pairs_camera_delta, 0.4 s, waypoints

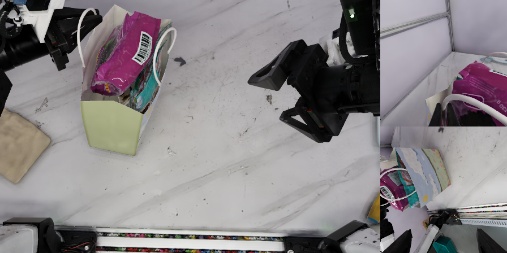R 119 -42 485, -54 1 84, 65 64 41, 76. L -160 -180 559, 84 -45 31, 50 85 -14, 4. Camera 788, 0 -35 -94

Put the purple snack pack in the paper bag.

R: position x=+0 y=+0 z=+1 rotation rx=+0.0 ry=+0.2 rz=+0.2 grip=+1 | L: position x=-34 y=-5 z=+9 rotation rx=+0.6 ry=+7.7 rz=-0.7 grip=-3
